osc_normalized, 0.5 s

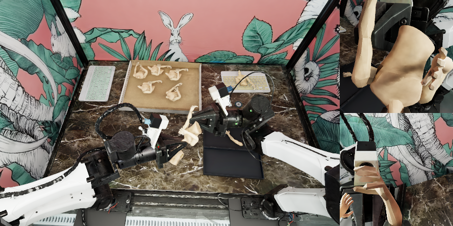R 199 -5 298, -12 99 7, 89 14 -44, 10. L 137 28 262, 35 -93 -10, -81 -36 47, 14. Camera -119 46 831, 54 3 -84, 5 -100 -1

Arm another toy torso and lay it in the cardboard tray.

[-0.018, -0.002, -0.027, -0.006, -0.018, 0.023, 1.00, 0.008, 0.005, -0.007, -0.001, -0.006, -0.057, 1.00]
